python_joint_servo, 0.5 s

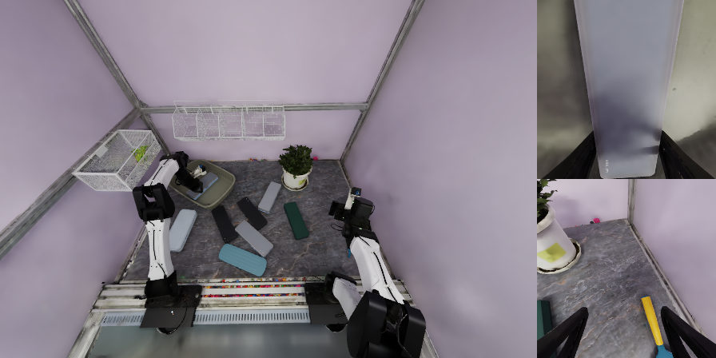R joints -19 59 31 -7 -2 -1, 310 -413 143, 77 -26 -59, -32 -95 0, 89. L joints 7 146 134 -75 8 39, 503 348 36, 6 -13 -99, -53 -85 8, 68. Camera -54 -63 794, 63 -1 -77, -2 -100 0
right.servo_j([-0.338, 1.036, 0.532, -0.125, -0.038, -0.017])
right.gripper.move(0.089)
left.servo_j([0.129, 2.552, 2.335, -1.306, 0.138, 0.680])
left.gripper.move(0.068)

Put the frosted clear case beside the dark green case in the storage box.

left.servo_j([0.130, 2.561, 2.342, -1.284, 0.152, 0.680])
left.gripper.move(0.027)
